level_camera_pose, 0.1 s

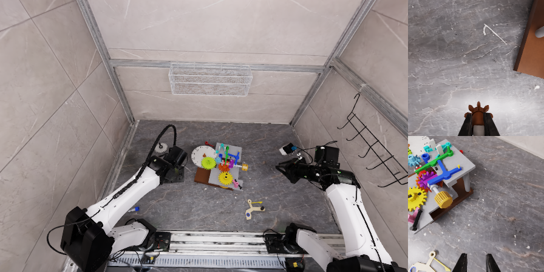R 352 626 373, -44 67 59, 80 -1 60, 20. L -115 699 356, 1 93 38, 100 -3 3, 12. Camera 849, 2 76 65, 100 -3 0
R588657343456567559580499560020 L471675339501593538600497503012

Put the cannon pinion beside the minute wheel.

L479665344502594534600501492000
